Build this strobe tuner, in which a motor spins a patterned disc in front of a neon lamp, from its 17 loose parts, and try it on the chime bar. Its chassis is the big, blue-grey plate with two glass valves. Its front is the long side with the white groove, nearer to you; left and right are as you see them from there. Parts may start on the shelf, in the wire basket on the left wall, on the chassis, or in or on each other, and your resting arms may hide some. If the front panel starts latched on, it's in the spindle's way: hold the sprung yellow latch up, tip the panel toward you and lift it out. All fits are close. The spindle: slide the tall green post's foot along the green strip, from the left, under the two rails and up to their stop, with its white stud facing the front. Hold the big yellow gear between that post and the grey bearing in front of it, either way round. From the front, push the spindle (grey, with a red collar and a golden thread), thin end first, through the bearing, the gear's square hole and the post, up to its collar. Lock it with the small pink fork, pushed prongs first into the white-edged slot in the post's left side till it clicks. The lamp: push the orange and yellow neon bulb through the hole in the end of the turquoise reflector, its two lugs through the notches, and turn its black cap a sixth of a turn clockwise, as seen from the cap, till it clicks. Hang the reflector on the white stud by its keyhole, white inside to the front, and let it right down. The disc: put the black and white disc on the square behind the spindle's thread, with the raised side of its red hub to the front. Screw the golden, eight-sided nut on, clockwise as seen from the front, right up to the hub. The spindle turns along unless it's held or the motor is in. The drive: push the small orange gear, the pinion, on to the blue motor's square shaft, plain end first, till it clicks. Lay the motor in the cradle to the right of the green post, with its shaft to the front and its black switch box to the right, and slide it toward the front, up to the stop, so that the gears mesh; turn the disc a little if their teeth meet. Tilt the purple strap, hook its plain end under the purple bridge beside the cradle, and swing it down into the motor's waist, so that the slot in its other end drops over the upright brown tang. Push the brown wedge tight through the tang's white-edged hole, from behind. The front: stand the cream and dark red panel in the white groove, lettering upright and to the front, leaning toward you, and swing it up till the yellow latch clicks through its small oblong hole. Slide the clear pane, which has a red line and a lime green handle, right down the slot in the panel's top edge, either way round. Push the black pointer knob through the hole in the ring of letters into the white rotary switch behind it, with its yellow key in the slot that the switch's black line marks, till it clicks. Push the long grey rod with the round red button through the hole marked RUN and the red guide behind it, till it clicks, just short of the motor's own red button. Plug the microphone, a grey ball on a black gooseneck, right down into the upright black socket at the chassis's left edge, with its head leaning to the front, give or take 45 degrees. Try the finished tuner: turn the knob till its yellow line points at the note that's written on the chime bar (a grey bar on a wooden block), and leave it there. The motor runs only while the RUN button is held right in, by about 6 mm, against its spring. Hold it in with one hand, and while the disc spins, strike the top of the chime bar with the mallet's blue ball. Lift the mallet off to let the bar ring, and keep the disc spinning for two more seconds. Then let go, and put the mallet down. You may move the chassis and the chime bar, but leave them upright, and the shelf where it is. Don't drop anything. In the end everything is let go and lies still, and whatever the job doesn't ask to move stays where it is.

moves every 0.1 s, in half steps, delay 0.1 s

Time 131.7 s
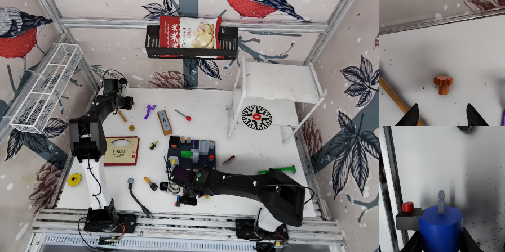C558 R495725304473596504512499599042 L418719427508578562598504483054

L498518508492506498500
L499520510492506498500
L498518508492504498500
L498516502494504498500
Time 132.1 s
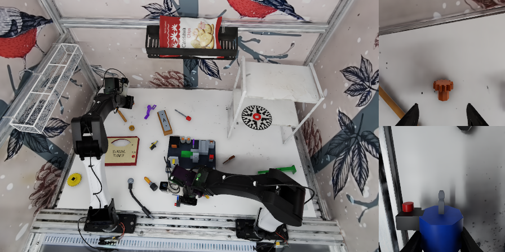C558 R495725304473596504512499599042 L418721430509580560598504481054

L498512498494504498500
L500508496
L498506498
L498506498
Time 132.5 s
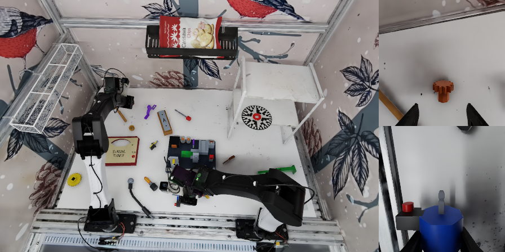C558 R495725304473596504512500599042 L418722430509581559598503481054

L498506498
L498506498
L498506498
hold
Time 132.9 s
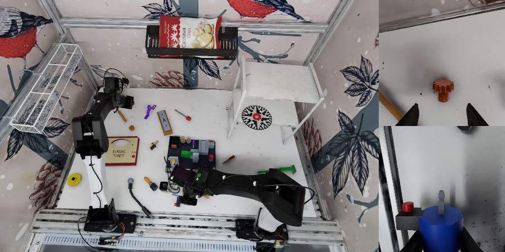C558 R495725304473596504512500599042 L418723430510581558598503480054

hold
hold
hold
L505512510498500498509
L509524518494502498509
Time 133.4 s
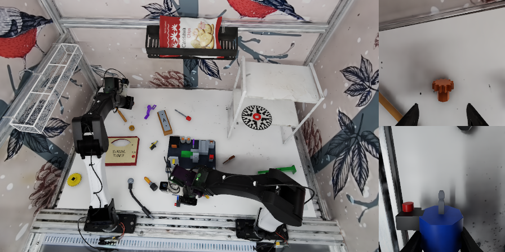C558 R495725304473596504512500599042 L418723430511581557598502479058

L512542527494502498505
L513552523494500498500
L515552517
L515536513
